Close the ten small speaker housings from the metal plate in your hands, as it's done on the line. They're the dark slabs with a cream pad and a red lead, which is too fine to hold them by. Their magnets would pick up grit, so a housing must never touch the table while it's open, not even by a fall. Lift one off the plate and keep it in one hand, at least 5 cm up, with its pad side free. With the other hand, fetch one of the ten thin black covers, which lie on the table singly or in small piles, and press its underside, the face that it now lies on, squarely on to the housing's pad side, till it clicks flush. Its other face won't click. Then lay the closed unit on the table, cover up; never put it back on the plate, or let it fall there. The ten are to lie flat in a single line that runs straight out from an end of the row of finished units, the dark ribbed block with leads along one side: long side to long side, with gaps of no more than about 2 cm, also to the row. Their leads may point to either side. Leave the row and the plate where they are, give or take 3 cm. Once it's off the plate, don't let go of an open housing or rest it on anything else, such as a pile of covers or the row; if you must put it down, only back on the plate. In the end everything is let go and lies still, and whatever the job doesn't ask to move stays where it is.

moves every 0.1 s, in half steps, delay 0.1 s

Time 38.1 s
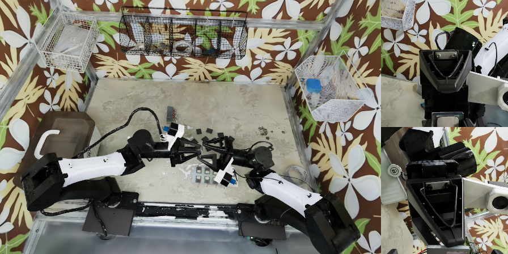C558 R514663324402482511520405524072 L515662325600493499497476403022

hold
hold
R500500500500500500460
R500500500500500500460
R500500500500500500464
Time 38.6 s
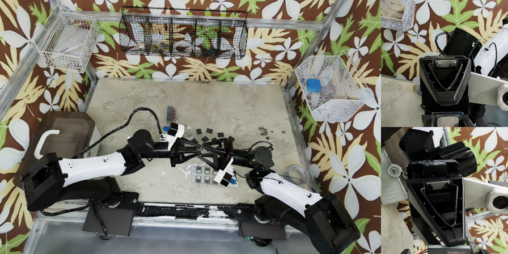C558 R514663324402482511520405524042 L515662325600493499497476403022

R500500500500498498483
R500502500500498498488
R500502500500498498488
R500502502500500498488
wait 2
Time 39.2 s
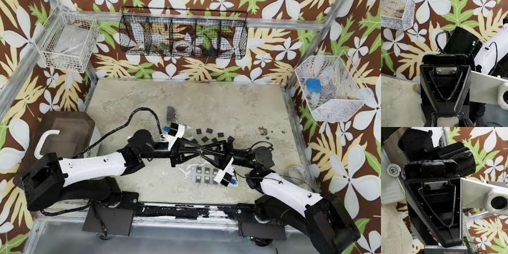C558 R514663324402482512520405524028 L516663325600494498497476403022

hold
hold
L500500500498500500514
L500500500498500500513
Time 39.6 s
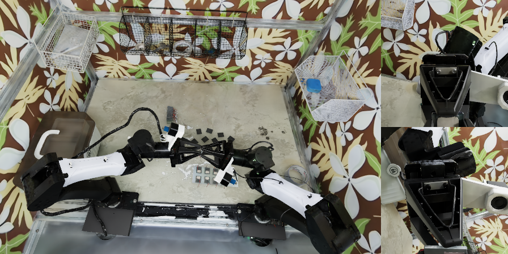C558 R514663324402482512520405524028 L516663325600494498497476403023

L500500500498500500510
R502490502
R502486504504504506490
R502486504504504506490
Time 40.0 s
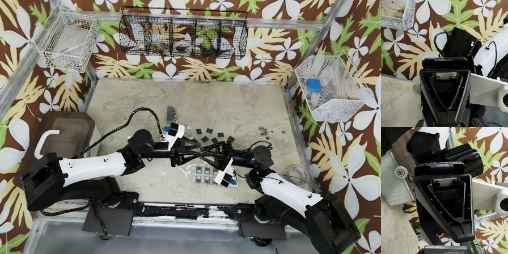C558 R514665324402485510517405526028 L516663325600494499497476403034

R502486504504504506490 L486496503
R502490504 L472492505
R502492504 L450486506
R500496504 L436488507
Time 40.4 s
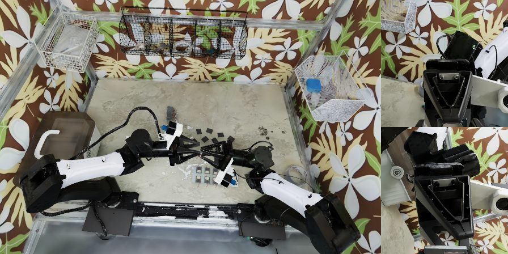C558 R514663324402483510518405524028 L514661326600493500498476403034

L444504501496506506500
L458522494493508510500
L479536489489510513500
L492540490489510513500
